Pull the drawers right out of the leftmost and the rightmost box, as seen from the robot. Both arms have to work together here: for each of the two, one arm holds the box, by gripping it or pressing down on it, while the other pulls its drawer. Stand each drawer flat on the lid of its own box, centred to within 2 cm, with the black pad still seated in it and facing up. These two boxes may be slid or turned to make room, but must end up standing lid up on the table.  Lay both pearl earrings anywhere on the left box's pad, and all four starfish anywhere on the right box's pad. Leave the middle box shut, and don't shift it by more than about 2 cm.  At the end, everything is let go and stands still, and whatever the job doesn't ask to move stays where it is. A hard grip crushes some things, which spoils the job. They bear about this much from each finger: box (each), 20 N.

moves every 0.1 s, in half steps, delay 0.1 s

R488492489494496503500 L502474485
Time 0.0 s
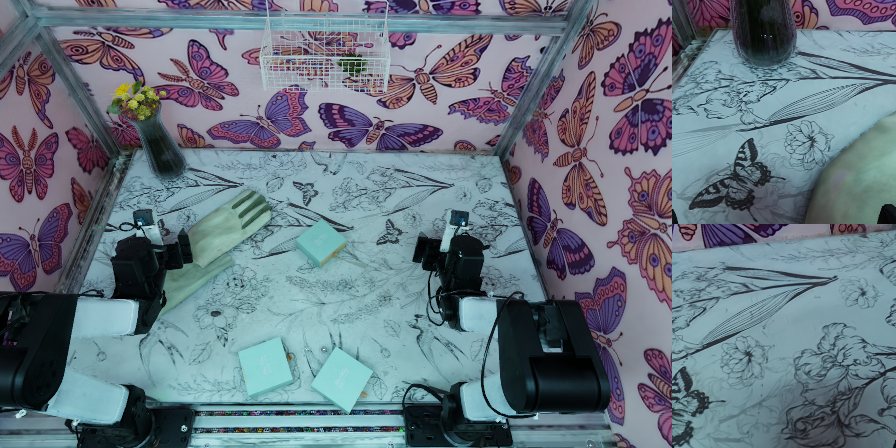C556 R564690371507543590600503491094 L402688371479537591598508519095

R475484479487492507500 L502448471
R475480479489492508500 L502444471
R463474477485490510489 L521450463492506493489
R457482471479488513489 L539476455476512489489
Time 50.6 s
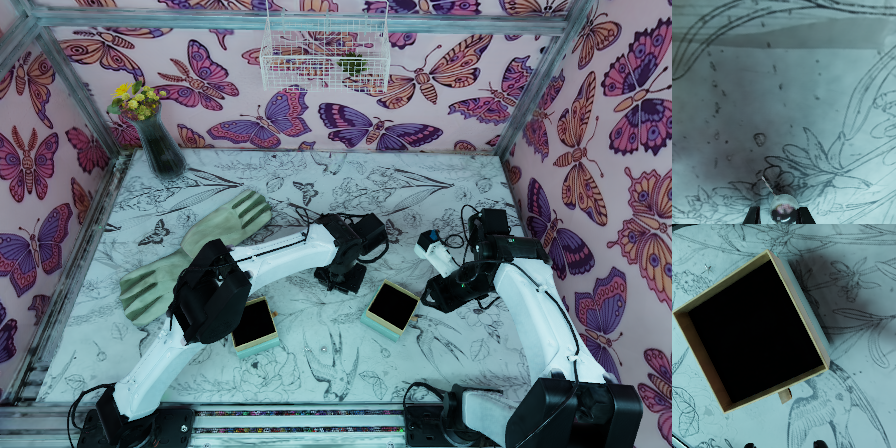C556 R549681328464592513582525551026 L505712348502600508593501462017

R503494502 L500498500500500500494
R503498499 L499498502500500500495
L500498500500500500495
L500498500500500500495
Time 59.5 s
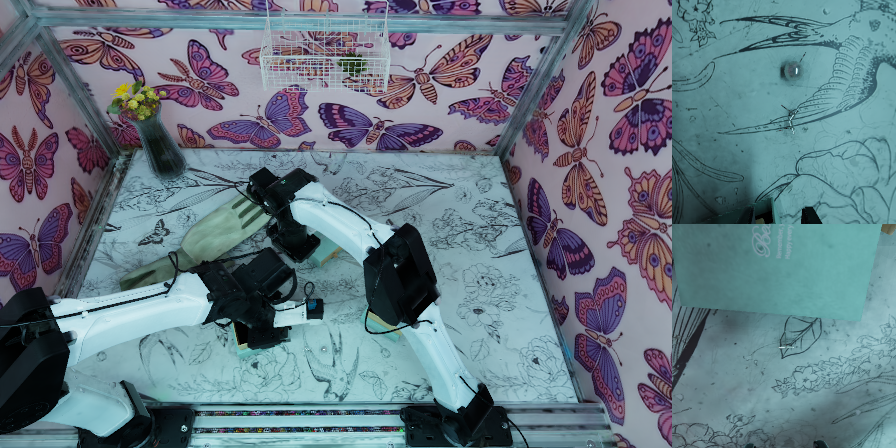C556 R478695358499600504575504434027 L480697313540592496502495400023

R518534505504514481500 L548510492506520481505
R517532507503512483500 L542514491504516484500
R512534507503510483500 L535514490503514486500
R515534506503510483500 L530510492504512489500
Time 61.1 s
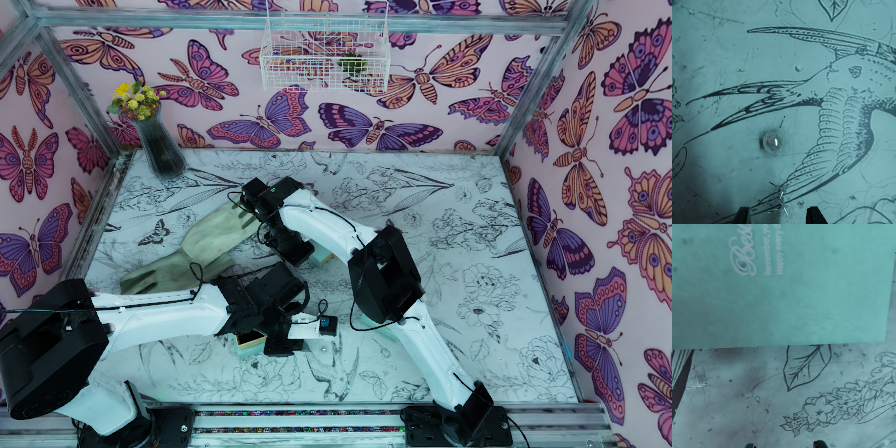C556 R479702359507600506568500427027 L489703311549587494489499401028

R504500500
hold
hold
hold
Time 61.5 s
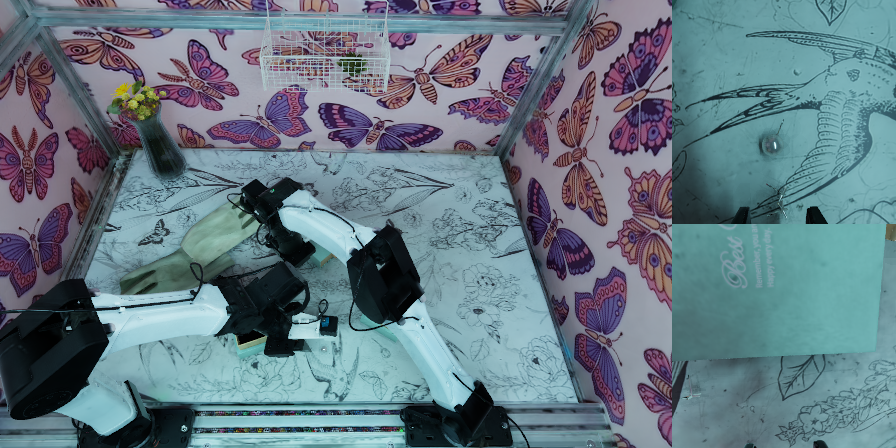C556 R479702359508599507568499427027 L489703311550587494488499401028

hold
R493502505502488501500
R487502511504478500500
R479504521508464498500
R471506527511454497500
R468506533512448495500
R467506534515444494500
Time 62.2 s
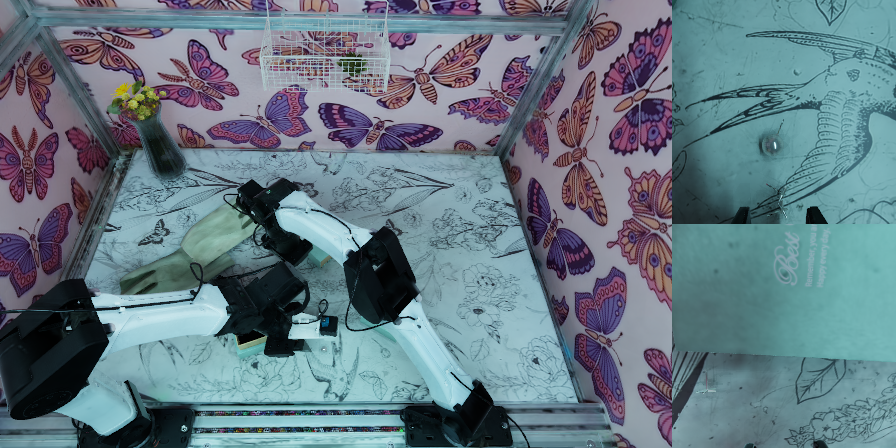C556 R476703362509599511579500439027 L489703311550587494488499401028

R468508537516442493500
R470510538516442493500
R473524540515452494500
R478536538512462495500
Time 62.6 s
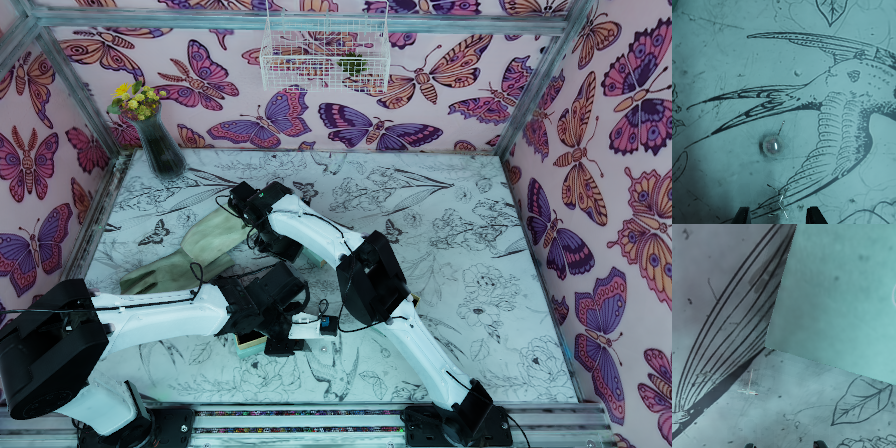C556 R473705365509598518592499461027 L489703311550586494488500401028

R484536532508474498500
R488530525507482499500
R489520524507488504500
R492514523507492504500
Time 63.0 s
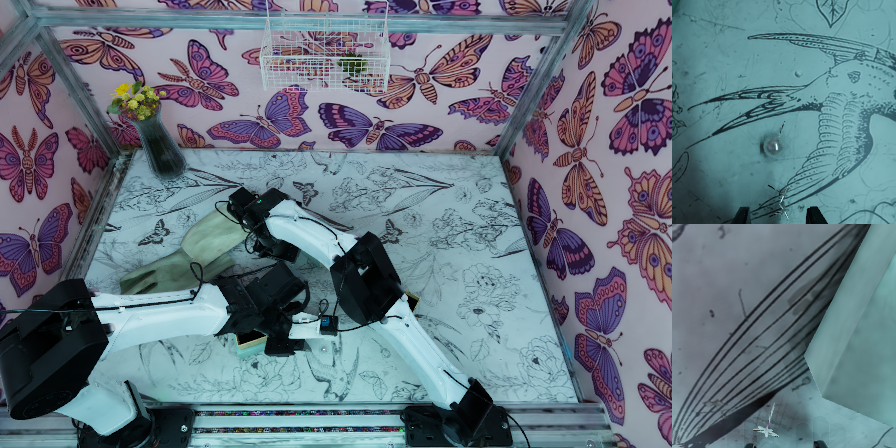C556 R472711368510597521595497469027 L489703311550586494488500401028

R495512518505496503500
R497508517505496503500
R498508515
R499508513
